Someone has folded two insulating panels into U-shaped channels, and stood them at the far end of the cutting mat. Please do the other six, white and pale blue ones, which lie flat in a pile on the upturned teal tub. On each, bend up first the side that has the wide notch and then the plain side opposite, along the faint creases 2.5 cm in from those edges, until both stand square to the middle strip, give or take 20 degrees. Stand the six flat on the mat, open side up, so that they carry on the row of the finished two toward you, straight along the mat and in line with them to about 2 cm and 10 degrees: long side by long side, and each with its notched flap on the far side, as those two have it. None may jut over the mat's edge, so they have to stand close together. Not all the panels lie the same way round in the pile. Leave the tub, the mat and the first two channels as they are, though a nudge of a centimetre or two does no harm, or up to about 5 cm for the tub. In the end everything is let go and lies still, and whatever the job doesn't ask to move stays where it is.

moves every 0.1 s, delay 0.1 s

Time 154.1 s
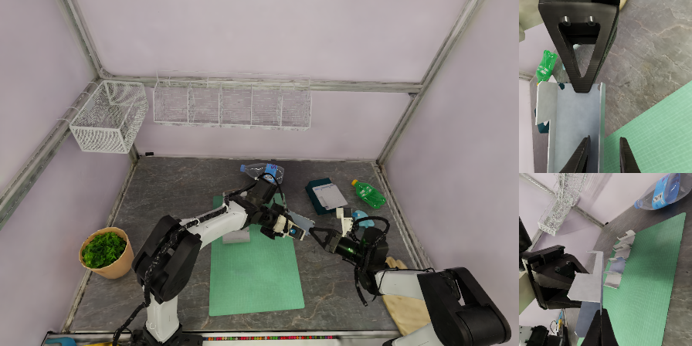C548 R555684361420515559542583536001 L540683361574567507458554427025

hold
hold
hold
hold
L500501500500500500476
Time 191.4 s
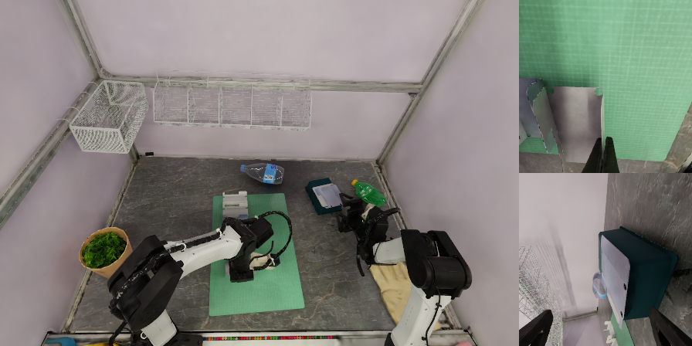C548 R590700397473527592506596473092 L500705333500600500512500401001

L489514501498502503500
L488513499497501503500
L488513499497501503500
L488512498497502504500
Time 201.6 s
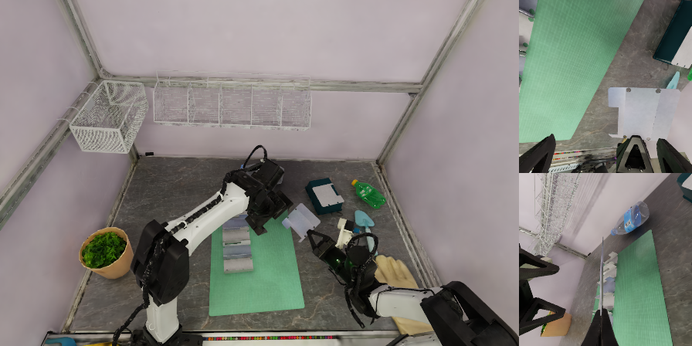C548 R553684359448516584551585516001 L526674363546587516571453552092

R496503496502500497500 L519486515503498491500
R496502497502500497500 L519486515503498491500
R498501498502501498500 L517486513503498491500
L514487511503499492500
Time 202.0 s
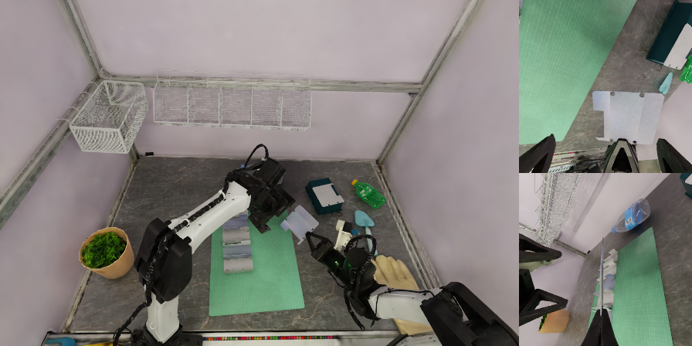C548 R552684357447516583552583517001 L528674365548586517569451553092

L512487509503499493500
L511488508503499494500
L511488508503499494500
L511488507503499494500
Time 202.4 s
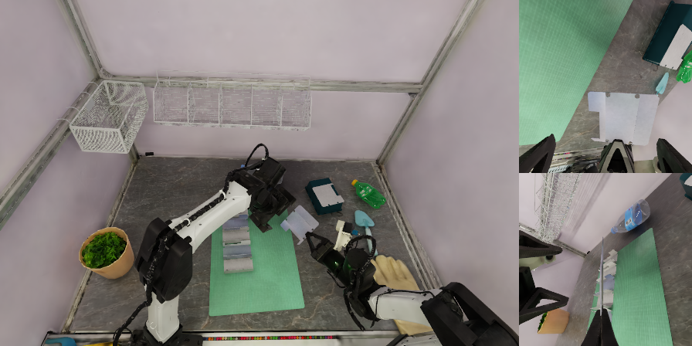C548 R552684357448516584553583517001 L529673366550585518568449553092

L509489506502500495500
R500503500 L507492504502500496500
R499504500 L504496502
R499504500
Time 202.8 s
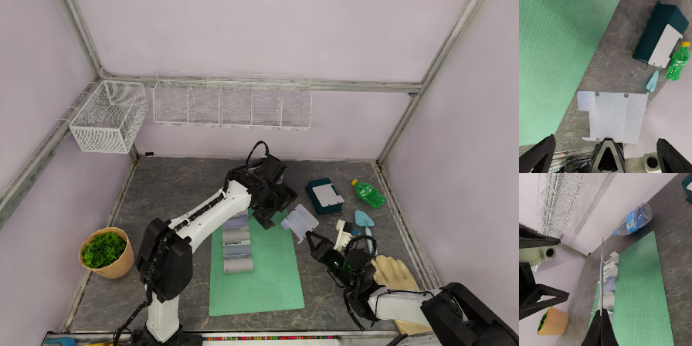C548 R552683357448514584553583518001 L531671367553582520565445552092

R499504500
R500503500
L499502499
hold
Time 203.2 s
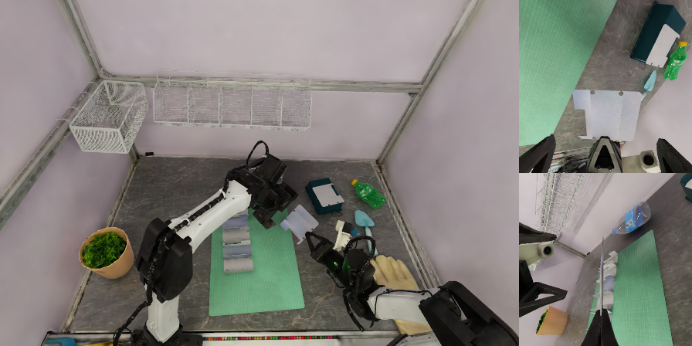C548 R552684357448515584553583518001 L531670368554582520565445552092

hold
hold
hold
hold
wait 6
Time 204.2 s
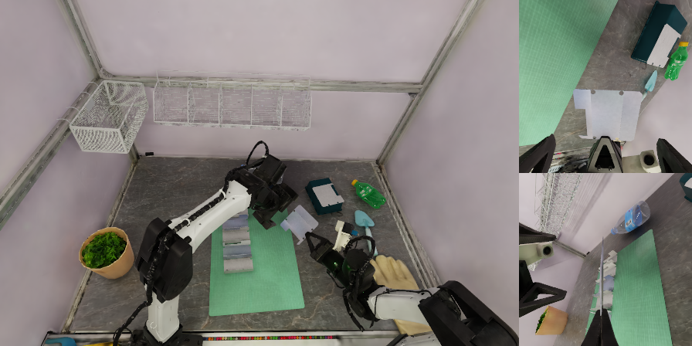C548 R552684357448516584554583518001 L531671367554582520565445552092

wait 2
R500499500489502516500 L502501500
R500499500478505532500 L503503501
R500500500469507546500 L505505502500501501500
R500499500464508553500 L506506502
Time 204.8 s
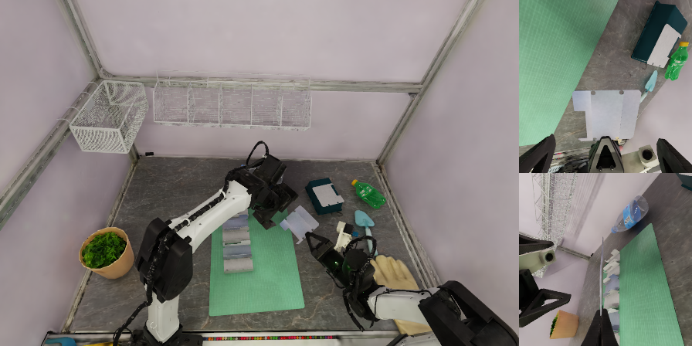C548 R552685357448516584535594504001 L531671368554582520565445552092

R500499500462509556500 L509511504
R500500500461509558500 L512512506
R500500500471507543500 L514513507
R500499500481504528500 L514512506
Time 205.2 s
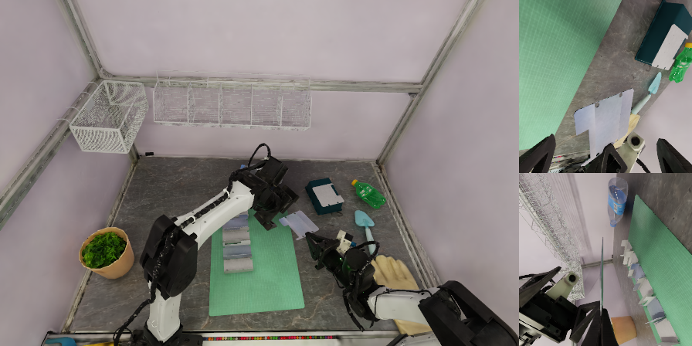C548 R551685356448517583484594471001 L533676369553583518566446553092

R500499500489502516500 L512510506
R500499500494501509500 L510508506
R500500500496500506500 L509507506
R500499500497500504500 L510506505
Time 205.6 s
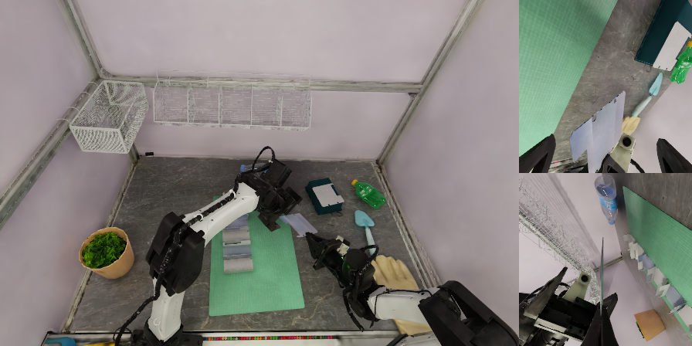C548 R550685356447517583471589464001 L536679370553583518566446553092

R500499500498500502500 L510505505
L511503506
L509500506
R500500500502499497500 L507496506503500499500
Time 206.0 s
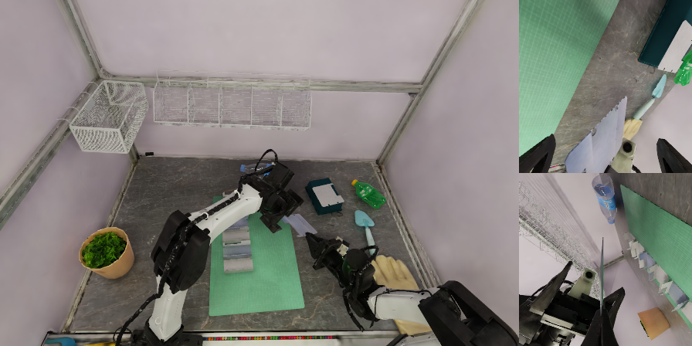C548 R550685356447517583469587462001 L538682370552584517566447553092

R500499500504499493500 L506493506503500499500
R499499500515496478500 L506492505503500499475
R500499500525494463500 L506492505503500499475
R500498501532492452500 L505493504503500499486
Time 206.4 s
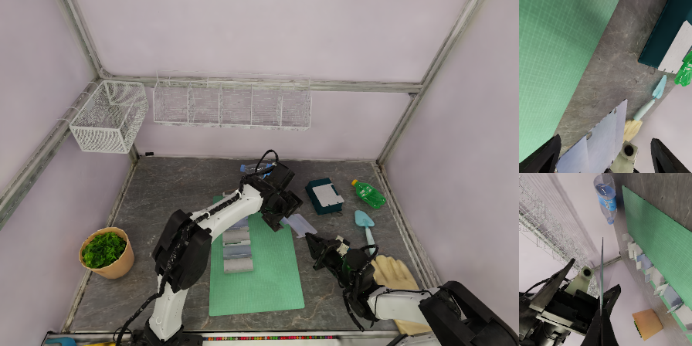C548 R550685356447518583483593469001 L538682371553583518566447553068

R500498501536491447500 L504495503
R500499500538491444500 L503495503
R499499500539490442500 L503496502
R499499500529493457500 L501498502
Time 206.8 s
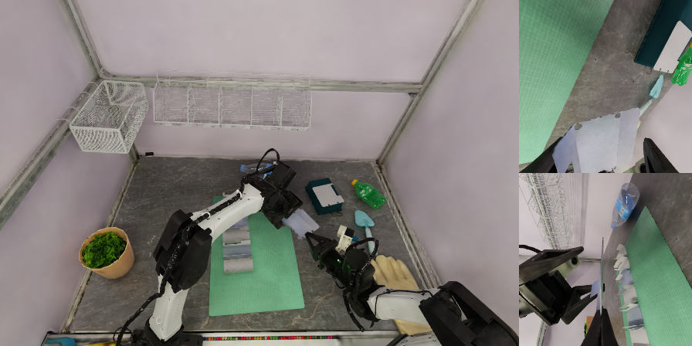C548 R552685357448516584532595502001 L539681371553582519566445552068

R500499501518496472500
R500499501510498485500
R500499501506499492500 L499502499
R500499501504499495500
